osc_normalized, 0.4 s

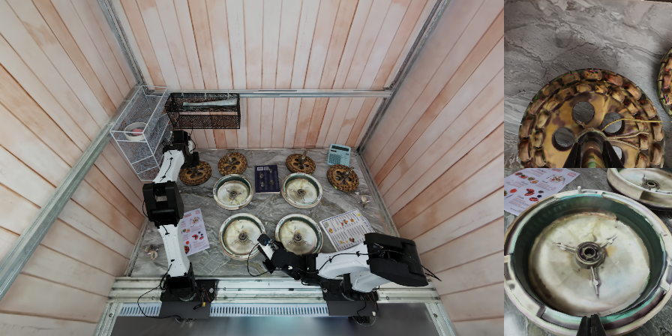R 137 27 66, 56 65 -52, 76 -65 0, 0. L 540 359 132, 49 4 -87, 10 -100 1, 15. Camera -138 49 907, 64 1 -77, 0 -100 -2

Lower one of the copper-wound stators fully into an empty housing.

[0.006, 0.002, 0.005, 0.000, 0.000, 0.000, 1.00, 0.012, 0.000, 0.098, 0.002, -0.019, 0.002, 1.00]
